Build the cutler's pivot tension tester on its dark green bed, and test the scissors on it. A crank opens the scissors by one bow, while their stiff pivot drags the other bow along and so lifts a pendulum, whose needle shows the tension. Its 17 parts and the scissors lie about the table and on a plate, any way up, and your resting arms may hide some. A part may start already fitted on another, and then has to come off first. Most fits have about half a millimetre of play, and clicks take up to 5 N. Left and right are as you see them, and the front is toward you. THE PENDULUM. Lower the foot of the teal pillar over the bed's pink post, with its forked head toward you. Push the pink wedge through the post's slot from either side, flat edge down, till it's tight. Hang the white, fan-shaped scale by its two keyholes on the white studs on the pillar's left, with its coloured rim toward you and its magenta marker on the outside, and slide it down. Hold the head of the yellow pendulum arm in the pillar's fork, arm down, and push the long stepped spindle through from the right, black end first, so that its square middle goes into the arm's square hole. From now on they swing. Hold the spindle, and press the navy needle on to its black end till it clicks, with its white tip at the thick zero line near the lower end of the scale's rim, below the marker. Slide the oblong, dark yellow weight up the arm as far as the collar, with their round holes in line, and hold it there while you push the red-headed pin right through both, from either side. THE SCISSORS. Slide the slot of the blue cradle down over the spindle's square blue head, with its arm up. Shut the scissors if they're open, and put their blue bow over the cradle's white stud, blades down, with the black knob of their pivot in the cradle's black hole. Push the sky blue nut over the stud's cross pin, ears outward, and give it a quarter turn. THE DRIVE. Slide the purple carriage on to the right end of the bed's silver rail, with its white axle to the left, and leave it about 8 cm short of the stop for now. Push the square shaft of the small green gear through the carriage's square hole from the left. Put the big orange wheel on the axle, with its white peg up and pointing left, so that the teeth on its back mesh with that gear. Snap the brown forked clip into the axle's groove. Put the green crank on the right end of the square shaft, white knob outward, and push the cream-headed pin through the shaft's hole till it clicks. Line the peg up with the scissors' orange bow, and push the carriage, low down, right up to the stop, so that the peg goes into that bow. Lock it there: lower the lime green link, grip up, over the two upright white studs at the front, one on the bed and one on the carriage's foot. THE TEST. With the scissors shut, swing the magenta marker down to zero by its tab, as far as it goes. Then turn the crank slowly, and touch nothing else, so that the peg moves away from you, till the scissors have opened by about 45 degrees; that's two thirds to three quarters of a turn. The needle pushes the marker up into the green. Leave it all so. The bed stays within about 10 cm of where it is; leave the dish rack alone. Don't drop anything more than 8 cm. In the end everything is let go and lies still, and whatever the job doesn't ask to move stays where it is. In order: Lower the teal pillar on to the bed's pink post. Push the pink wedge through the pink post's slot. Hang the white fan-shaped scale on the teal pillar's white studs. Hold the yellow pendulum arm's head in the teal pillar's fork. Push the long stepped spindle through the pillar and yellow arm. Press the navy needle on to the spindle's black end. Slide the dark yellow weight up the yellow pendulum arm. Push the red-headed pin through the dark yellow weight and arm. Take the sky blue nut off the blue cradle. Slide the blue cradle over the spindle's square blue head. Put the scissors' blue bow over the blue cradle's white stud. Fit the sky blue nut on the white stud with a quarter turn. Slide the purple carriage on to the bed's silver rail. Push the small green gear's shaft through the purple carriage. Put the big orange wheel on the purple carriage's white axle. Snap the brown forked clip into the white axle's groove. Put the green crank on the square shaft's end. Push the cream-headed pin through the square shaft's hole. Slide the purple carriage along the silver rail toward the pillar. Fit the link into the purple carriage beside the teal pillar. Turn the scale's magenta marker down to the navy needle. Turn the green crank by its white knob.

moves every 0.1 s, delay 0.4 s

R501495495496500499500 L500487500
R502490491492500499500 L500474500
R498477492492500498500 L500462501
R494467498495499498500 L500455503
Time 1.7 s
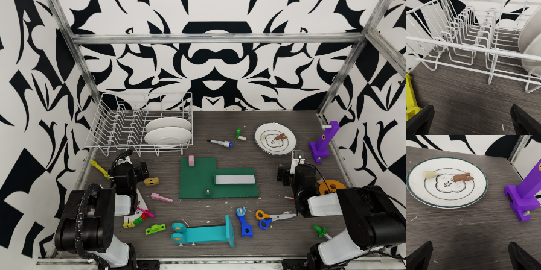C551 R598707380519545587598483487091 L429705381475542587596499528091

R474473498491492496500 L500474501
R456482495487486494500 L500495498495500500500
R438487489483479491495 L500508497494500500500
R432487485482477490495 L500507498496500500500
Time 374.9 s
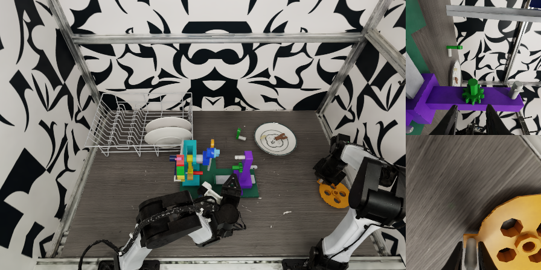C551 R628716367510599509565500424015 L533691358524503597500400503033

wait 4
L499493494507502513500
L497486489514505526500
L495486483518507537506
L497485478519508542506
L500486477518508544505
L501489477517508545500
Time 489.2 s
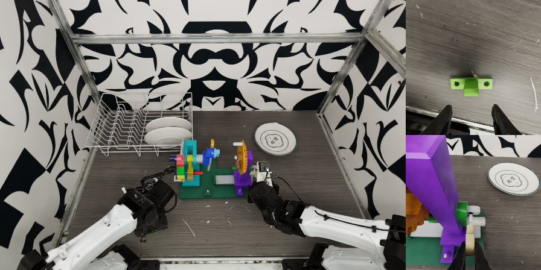C551 R553692357497549587600498504009 L462708318496599512595500531046

R500501501
R500501502499501500492
R500500504
R500499507
R500499505
R499499506
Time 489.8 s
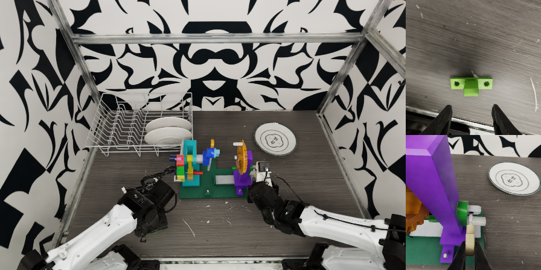C551 R553692357497549587600498504009 L462708318496599512595500531046

R499499507
R500499506
R500499507
R500499508
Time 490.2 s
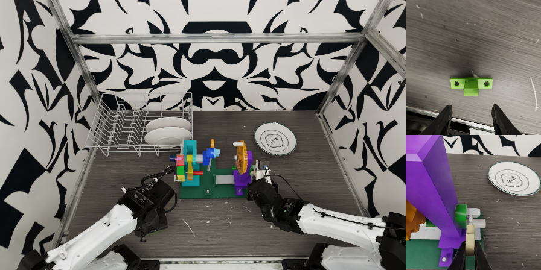C551 R553692359498550587600498504009 L462708318496599512595500531046

R500499507
R501497505501501501492
R502494505502502501492
R502493505502502501492
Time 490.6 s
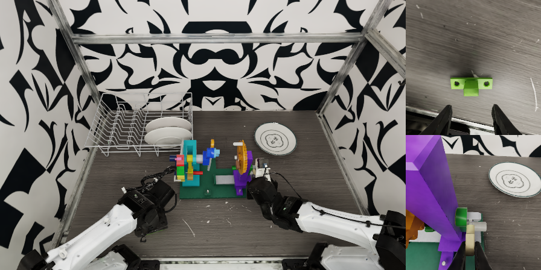C551 R553692360497550587600498504009 L462708318496599512595500531046

R503491506504503501492
R504489507505504502492
R504488508505505502492
R505486509506506503492
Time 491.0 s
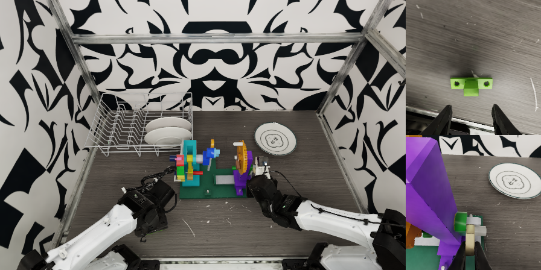C551 R553692362497550587600499504009 L462708318496599512595500531046

R506483511507507503492
R507483512507507503492
R508480513508508503492
R508478514509509504492
R509477515510509504492
R510475517511510505492
R510472518512511505492
R511471519512511505492
R500500500500500500492
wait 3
R501499501500501500519
R501499501500501500519
R501499501500501500515
hold
hold
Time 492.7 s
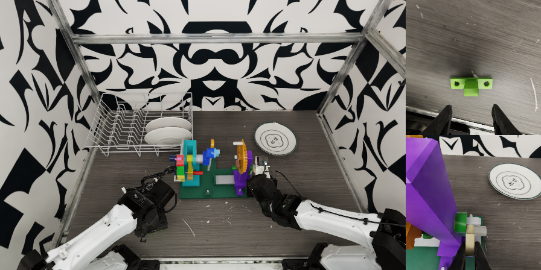C551 R553692362497550587600498504010 L462708318496599512595500531046

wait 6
R506498487499502498500
R511495475498503497500
R506492466498500501495
R499491463499497506495
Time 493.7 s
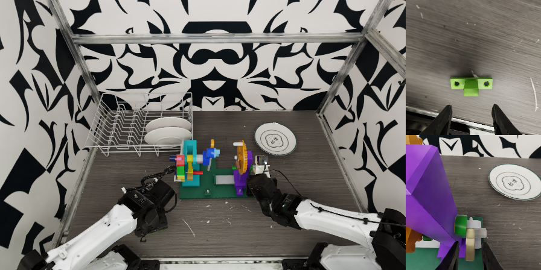C551 R553692362498550587600499504026 L462708318496599512595500531046

R494506469497491513484
R492523475494485518487
R495531487495485516491
R492524500498487515500
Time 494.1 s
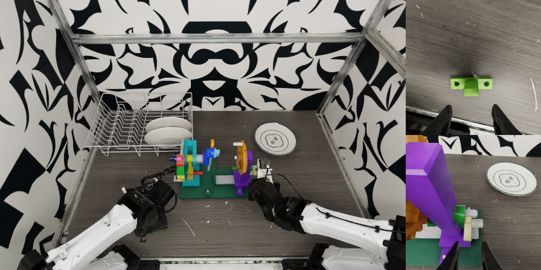C551 R553689356497550586600499504024 L462708318496599512595500531046

R488514508502489512500
R487509511503491509500
R489509511503492506496
R491508512503493505500
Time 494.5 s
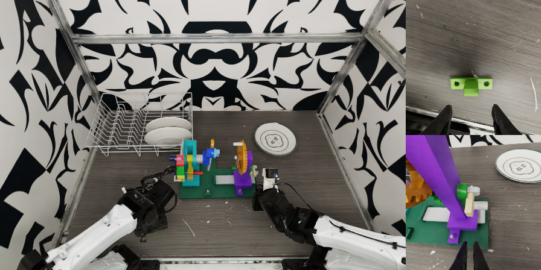C551 R555695350484553583599512511005 L462708318496599512595500531046

R493507512503493504500
R494508511503493504500
R493507511503494503500
R493507511503494503500
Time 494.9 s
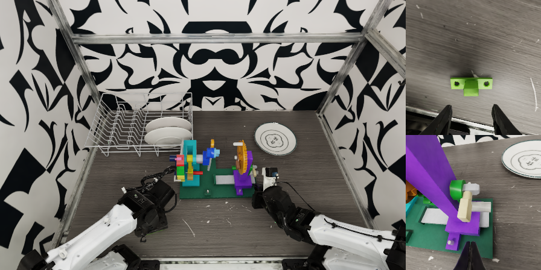C551 R554700354478552583597519514000 L462708318496599512595500531046

R493506512503495503500
R493504515504495503500
R492508516502496502500
R491511517501496501500
